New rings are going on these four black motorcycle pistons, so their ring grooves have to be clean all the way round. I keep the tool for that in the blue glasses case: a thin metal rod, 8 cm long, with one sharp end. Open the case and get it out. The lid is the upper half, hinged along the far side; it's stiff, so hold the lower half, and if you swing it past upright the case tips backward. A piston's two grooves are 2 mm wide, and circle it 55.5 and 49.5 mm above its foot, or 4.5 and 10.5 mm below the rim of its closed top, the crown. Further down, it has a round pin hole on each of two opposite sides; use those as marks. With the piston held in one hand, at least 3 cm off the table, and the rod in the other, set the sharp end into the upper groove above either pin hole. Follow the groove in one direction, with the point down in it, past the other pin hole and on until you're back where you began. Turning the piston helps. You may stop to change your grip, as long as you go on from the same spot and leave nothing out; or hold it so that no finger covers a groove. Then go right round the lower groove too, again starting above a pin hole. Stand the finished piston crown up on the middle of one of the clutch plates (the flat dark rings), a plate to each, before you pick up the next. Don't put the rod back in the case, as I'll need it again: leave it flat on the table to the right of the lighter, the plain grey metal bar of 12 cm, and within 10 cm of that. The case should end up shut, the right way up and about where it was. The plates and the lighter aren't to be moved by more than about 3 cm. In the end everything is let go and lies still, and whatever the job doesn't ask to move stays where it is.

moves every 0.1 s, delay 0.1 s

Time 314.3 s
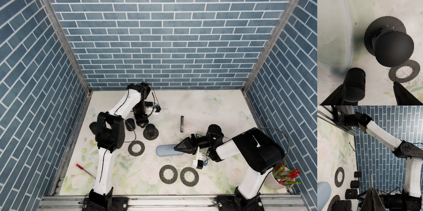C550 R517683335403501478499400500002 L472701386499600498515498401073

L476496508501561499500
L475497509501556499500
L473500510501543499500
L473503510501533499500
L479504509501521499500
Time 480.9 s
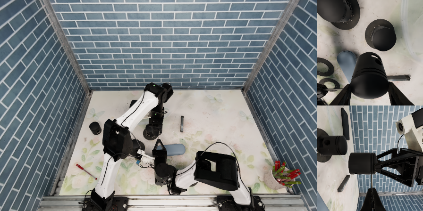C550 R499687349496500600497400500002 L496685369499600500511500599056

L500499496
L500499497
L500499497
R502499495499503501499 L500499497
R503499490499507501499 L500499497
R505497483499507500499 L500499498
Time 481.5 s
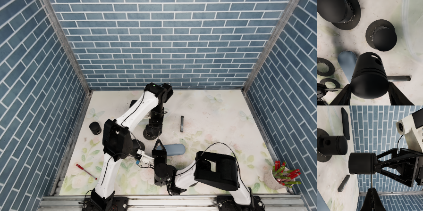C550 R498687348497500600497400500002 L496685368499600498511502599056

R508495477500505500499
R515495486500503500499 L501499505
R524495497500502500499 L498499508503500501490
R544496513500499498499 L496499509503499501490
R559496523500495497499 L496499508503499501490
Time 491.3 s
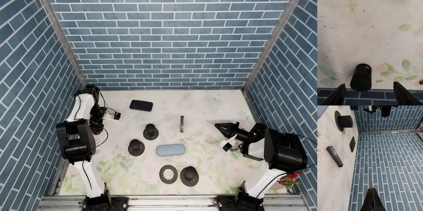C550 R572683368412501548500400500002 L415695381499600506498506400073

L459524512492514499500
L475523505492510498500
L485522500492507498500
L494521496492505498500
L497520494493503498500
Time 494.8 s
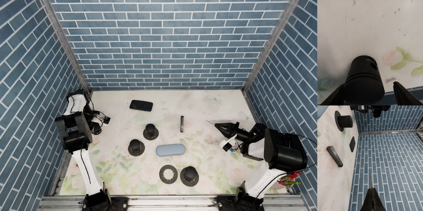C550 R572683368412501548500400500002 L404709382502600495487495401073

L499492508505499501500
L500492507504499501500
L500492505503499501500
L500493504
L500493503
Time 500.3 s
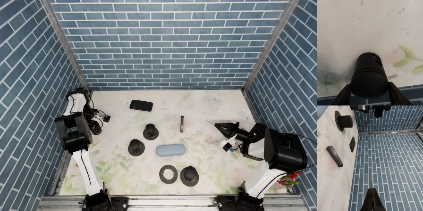C550 R572683368412501548500400500002 L404706383500600498488498401056

L516456489500503500490
L525452482500506500490
L540459470499513500490
L551468462499519500490
L561483453498526499490
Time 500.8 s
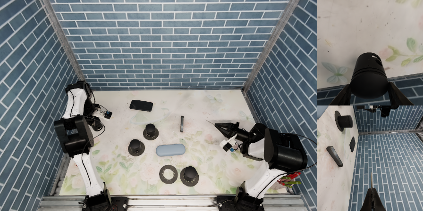C550 R572683368412501548500400500002 L412691379500600501480501402056

L567492450497526501490
L545499467498518501490
L519502486500509502490
L498505500
L493508501
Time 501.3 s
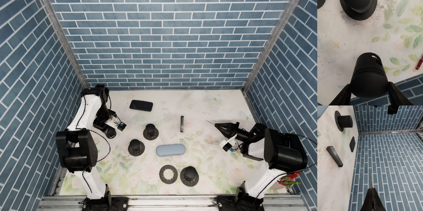C550 R572683368412501548500400500002 L433685365500600500456499410056

L494507500
L495507500
L496506500
L498504500
L499503500
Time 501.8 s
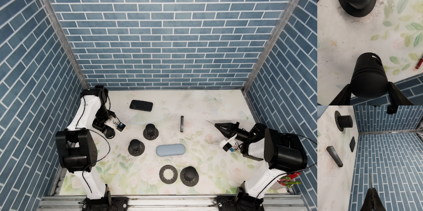C550 R572683368412501548500400500002 L432687365498600500456499410056

L500502500
hold
hold
hold
hold
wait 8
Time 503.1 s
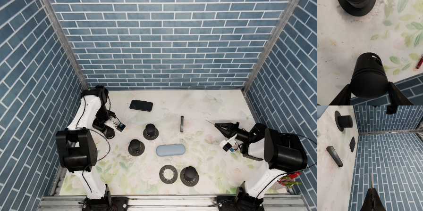C550 R572683368412501548500400500002 L432687365498600499456498410056

hold
L510498499499502498490
L520497498499504497490
L538493495499511497490
L554489492500516497490
R493500495500498500499 L566484485500521497490
R486500490500495500499 L570480480501523497490
R467501478500488500499 L568479473502524497490
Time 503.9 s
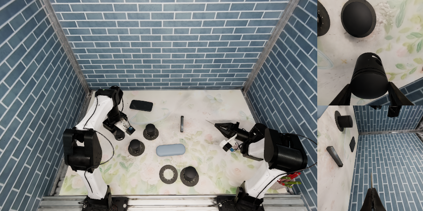C550 R572683368412501548500400500002 L452687362498600496436495423056

R451500467500481500499 L565478469503524497490
R438499457501475500499 L561480463503523496490
R435495453502473500499 L557484459502523496490
R435495451503472500499 L552488453501523497490
R436495451502472500499 L549491449500524498490
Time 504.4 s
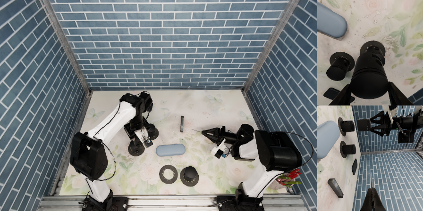C550 R548684354402501518500400502002 L478684349498600498413498451056

R437495452502473500499 L544491446500524498490
R438496453502473501499 L540491444500523497490
R446496459502477501499 L532491446500521497490
R454496467501481501499 L527491448501520497490
R469498476501487500499 L519491458500515497490
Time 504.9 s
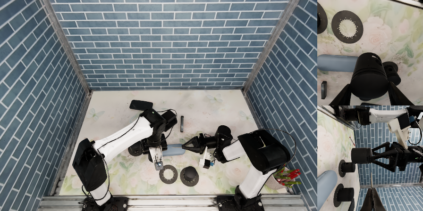C550 R523683335402500480500400500002 L495683328497600499401497485056

R478498481500491500499 L513492466500511497490
R487500488500495500499 L506492480500505497490
R492500492 L500493489500501497490
R495500496 L498492494
R496499498 L498492495500499497490
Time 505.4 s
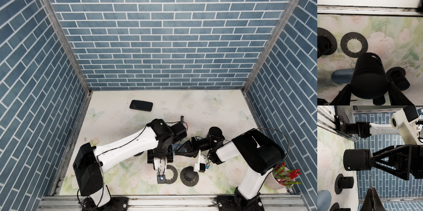C550 R518683330404500471500400500002 L499683320497600499400497496056

R497500499 L499492495500499497490
R498500499 L499492495500499497490
R498500499 L499493496
R498500499 L499496496
R498500499 L499499497
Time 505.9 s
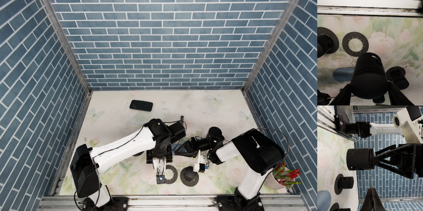C550 R517683329404500472500400500002 L499681319500600500400500495056

L500501498
hold
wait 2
L500502501
L500503501
L501503501501500501490
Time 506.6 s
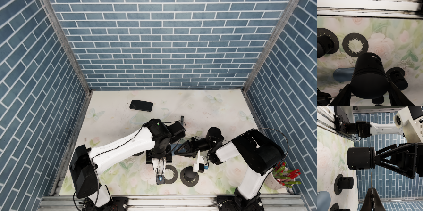C550 R517683329404500472500400500002 L498681319500600499400500495056

L502502501
L502502502
L502502502
L502502502
L502501503
L501501503
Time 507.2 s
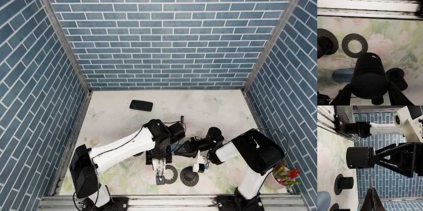C550 R517683329404500472500400500002 L498681319499600499400499495056

L501501503
L501501503
L501501502
hold
hold
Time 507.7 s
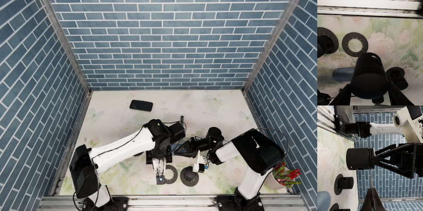C550 R517683329404500472500400500002 L498681319500600500400500495056

hold
hold
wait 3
R498499497500499500499
R496499495500498499499
R496499495
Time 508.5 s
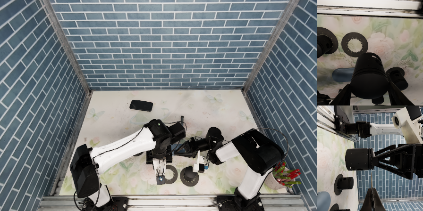C550 R516683328404500471500400500002 L498682319499600500400499495056

R497498496500499500499
R497496497
R498495497
R499496497
R499496497
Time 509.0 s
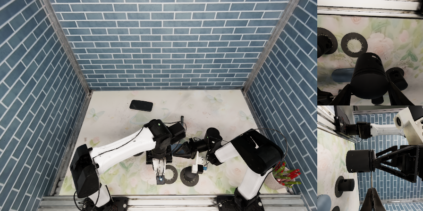C550 R515684328404500471499400501002 L498682319499600499400499495056

R500496497
R500497497
R500497497
R500497497
R500497497
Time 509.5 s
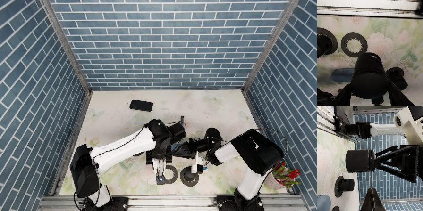C550 R515683328404500471500400501002 L498682319498600499400498495056

R500497497
R501497498
R501498498
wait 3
R500500499500499500499 L500500501500492500490
R500501498 L501500500500484500490
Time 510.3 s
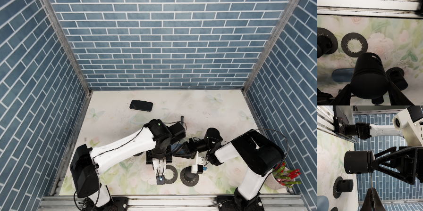C550 R515683328404500471500400500002 L498682319499600499400499494056

R500501498 L500500500500470500490
R500501498 L500500500500458500490
R500501498500498499499 L499500500500450500490
R500501498 L499500501500446500490
R500501498 L498501501500443501490
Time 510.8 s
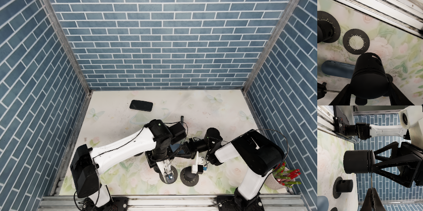C550 R515683327405500470500400500002 L499682319500600499409499458056

L498501502501442501490
L497501502501441502490
L497501502501441502490
R500501499 L497501502501441502490
L497501503501441502490
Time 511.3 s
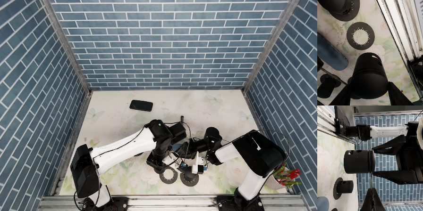C550 R515683327405501469500400499002 L500682318500600498462498408056

L496500503501441502490
R500500499499499500499 L496500503501441502490
L496500503502441502490
L496500503502441502490
L496500504502441502490
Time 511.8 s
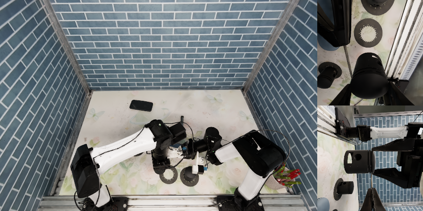C550 R515683326405501468499400500002 L500682318500600497529497404056

L496500504502441502490
L496500504502441502490
L496500504502441502490
R500501500 L495501504502441502490
L495501504502441503490
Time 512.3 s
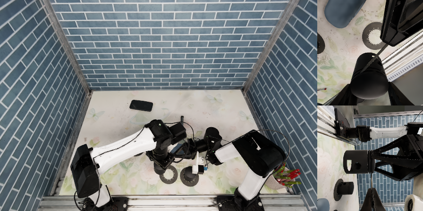C550 R515683326405500468499400501002 L500682318501600497583497444056

L494501504502441503490
R501501500 L494501504502441503490
L494501504502449503490
L493501504502456503490
L493501504502470503490
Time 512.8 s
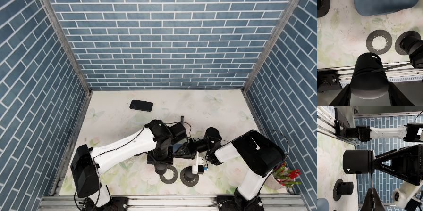C550 R515683326405500468500400500002 L501681318502600497600498504056

L492501504502482504490
L492501504502490504490
L492501504503494504490
L492501504503496504490
L492501504503497504490
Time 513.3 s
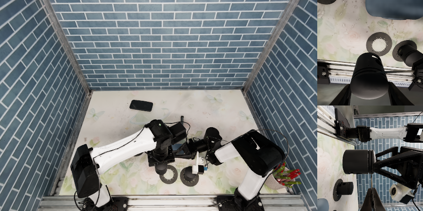C550 R515683326405500467500400500002 L501681318502600496598499518056

L492501504503498503490
L492501504502499503490
L493501503502500503490
L494501503
L495501502
